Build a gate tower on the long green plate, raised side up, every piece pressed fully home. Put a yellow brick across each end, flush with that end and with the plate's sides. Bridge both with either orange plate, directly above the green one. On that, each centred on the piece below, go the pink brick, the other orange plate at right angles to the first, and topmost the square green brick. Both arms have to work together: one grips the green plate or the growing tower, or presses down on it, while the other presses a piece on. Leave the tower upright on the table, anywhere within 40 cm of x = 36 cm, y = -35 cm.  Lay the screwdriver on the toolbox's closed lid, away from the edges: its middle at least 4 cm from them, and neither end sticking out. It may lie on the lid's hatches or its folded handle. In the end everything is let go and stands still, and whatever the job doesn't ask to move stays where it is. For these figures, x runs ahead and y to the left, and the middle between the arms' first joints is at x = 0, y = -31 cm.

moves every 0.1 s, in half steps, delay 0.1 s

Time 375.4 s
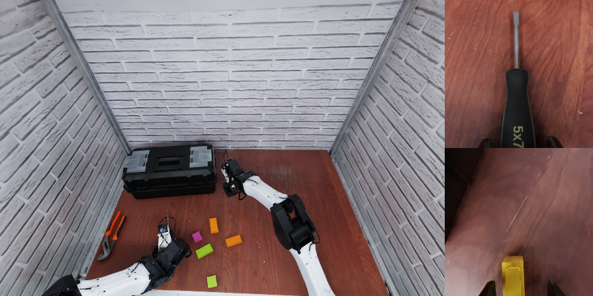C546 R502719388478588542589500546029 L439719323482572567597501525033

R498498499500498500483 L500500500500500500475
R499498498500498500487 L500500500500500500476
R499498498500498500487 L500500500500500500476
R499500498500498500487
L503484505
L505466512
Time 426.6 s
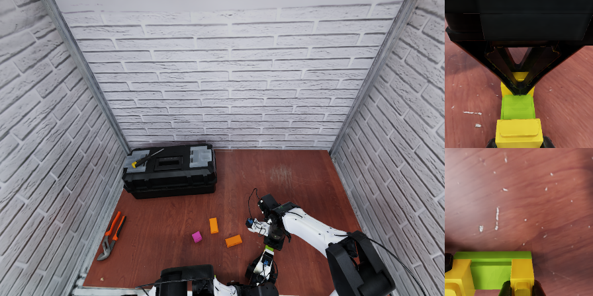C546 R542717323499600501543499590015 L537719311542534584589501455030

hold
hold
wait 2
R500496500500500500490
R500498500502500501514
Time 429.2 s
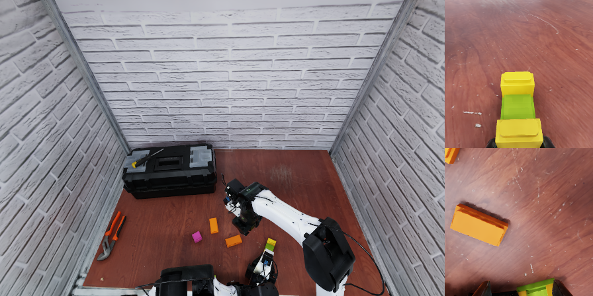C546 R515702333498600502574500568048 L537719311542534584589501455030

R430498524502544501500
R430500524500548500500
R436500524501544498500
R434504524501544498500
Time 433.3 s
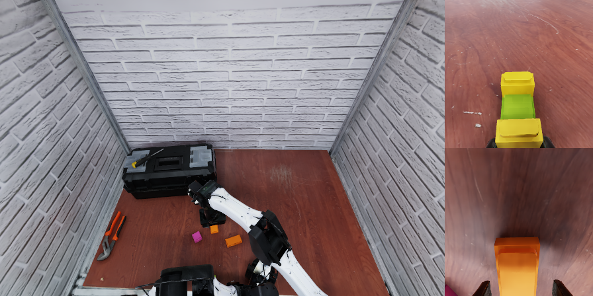C546 R484719342502600497599498517048 L537719311542534584589501455030

R495510503
R494508505
R494504505
R495500503
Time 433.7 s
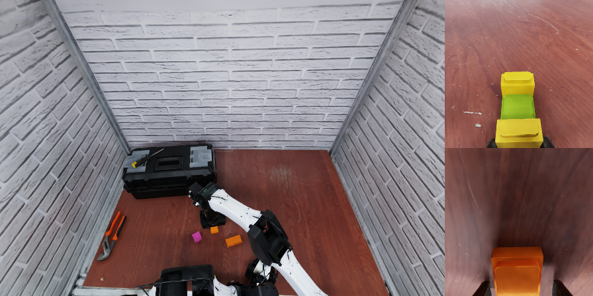C546 R484722342502600498599499517048 L537719311542534584589501455030

R495496503
R496494501
R498494501
R498496499
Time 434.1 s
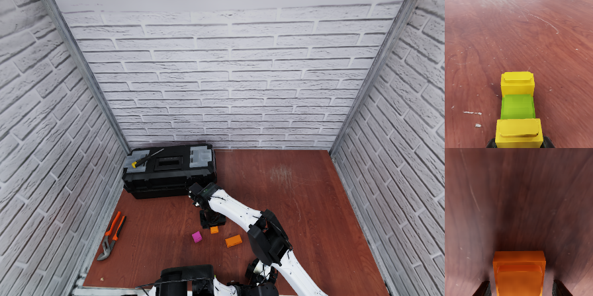C546 R483722342501600498599499517048 L537719311542534584589501455030

R498496499
hold
hold
hold
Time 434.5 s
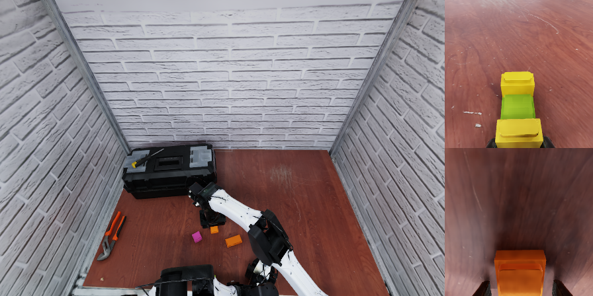C546 R483721342501600499599499517048 L537719311542534584589501455030

R500498500498498499460
R500498500498498499460
R500498500501498498471
R500500500501500498470
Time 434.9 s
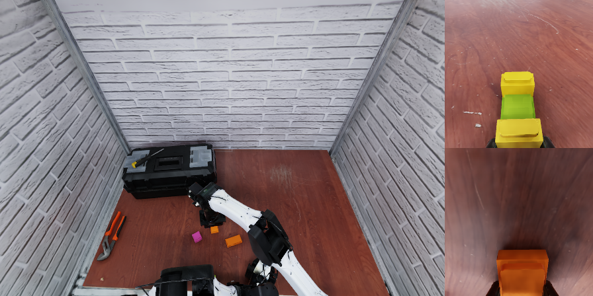C546 R483721342500600499599500517031 L537719311542534584589501455030

R502502501499500498470
R499484504
R496470507
R526458504501506498490
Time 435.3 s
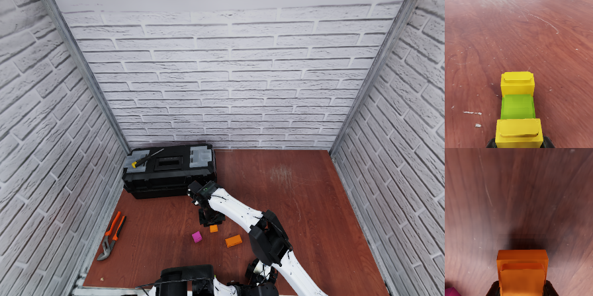C546 R481714344497600501599502517031 L537719311542534584589501455030

R566464491500514494490
R600484482495522490490
R599472499501526496490
R586470520508528502490
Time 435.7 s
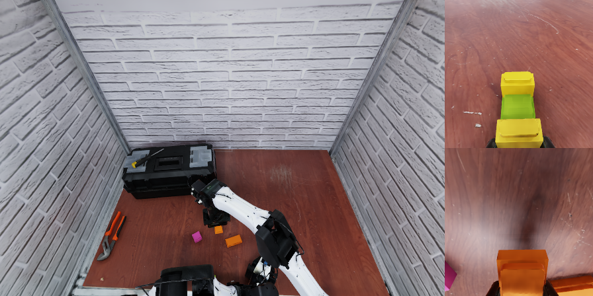C546 R492710338503600497599498512031 L537719311542534584589501455030

R583482521508528502490
R585496509504528501490
R582502504502526501490
R582498498502528501490
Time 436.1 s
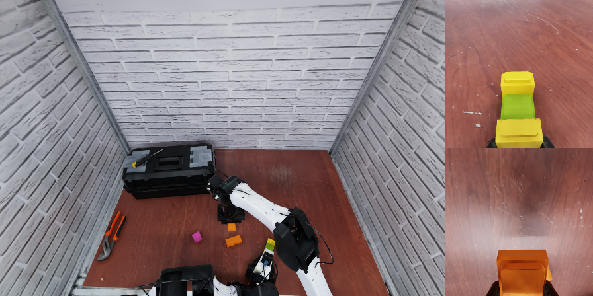C546 R505707338502600497600498499031 L537719311542534584589501455030

R581494494504528501490
R577494486503528503490
R577494475503528503490
R574496470503528503490
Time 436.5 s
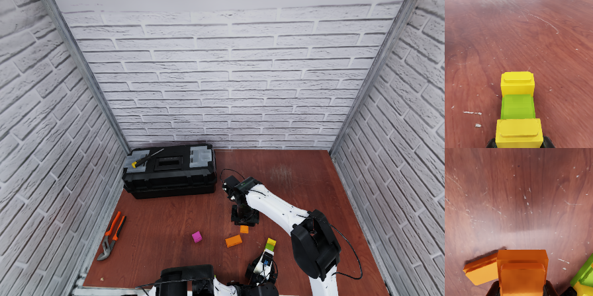C546 R517705336502600497599498488031 L537719311542534584589501455030

R569498467501526502490
R568500462502528501490
R567502458502528501490
R567504458502528501490
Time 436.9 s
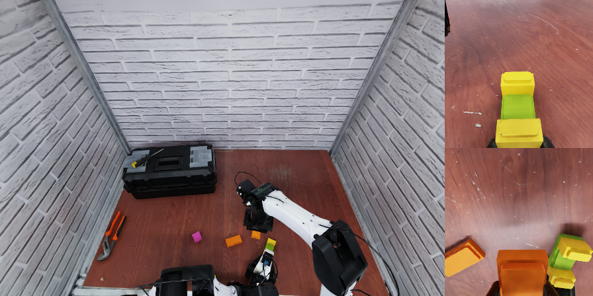C546 R529703328501600498597499475031 L537719311542534584589501455030

R559512464502526501490
R550522473502522501490
R541530477500518500490
R534530483500516500490
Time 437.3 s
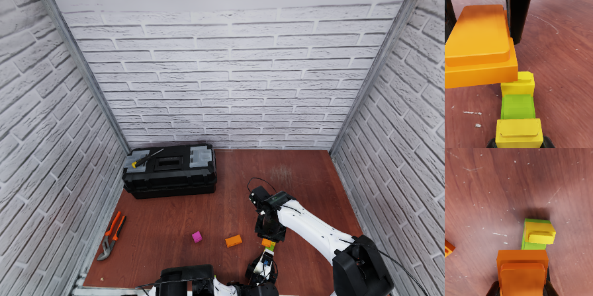C546 R537704321501600498594499465031 L537719311542534584589501455030

R527524487500514500490
R523520492502512501490
R514522494500510500490
R507526496500508500490
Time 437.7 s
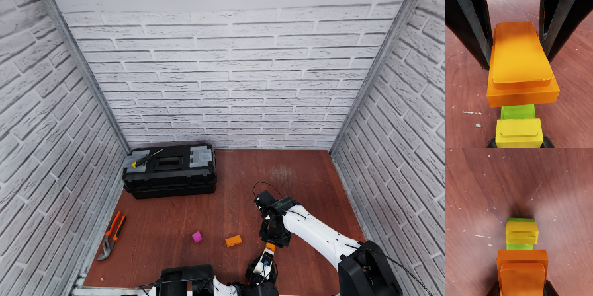C546 R540706319501600499592499462031 L537719311542534584589501455030

R503528497500506500490
R499530496
R501526498
R501522498
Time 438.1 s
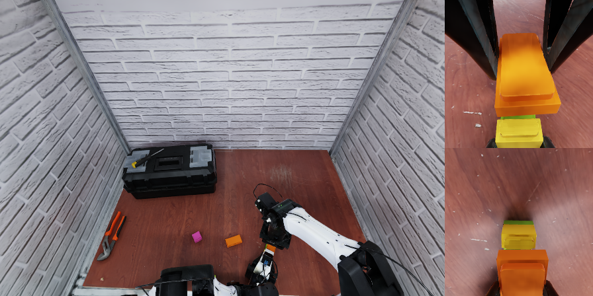C546 R540708319500600499591500460031 L537719311542534584589501455030

R502518499
R503518497
R504518495
R504518495
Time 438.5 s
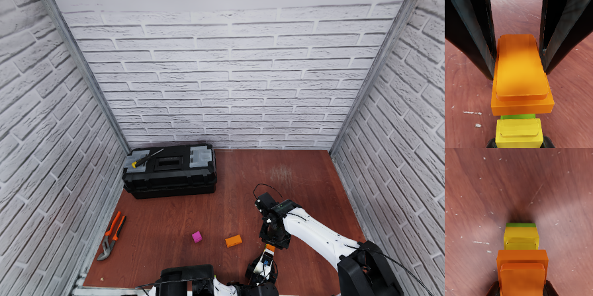C546 R540708319500600500591500459031 L537719311542534584589501455030

R504514495
R503510497
R501508498
R501506498
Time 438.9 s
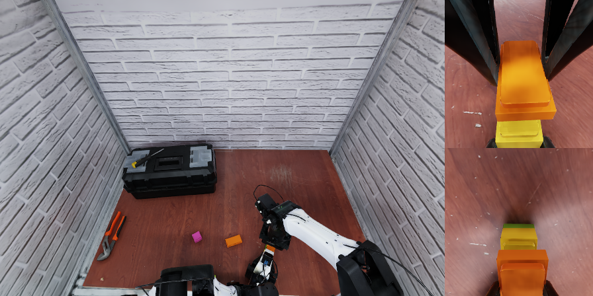C546 R540709319500600500591500458031 L537719311542534584589501455030

R501504498
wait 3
R499506498
R497510497500502500490
R495514496
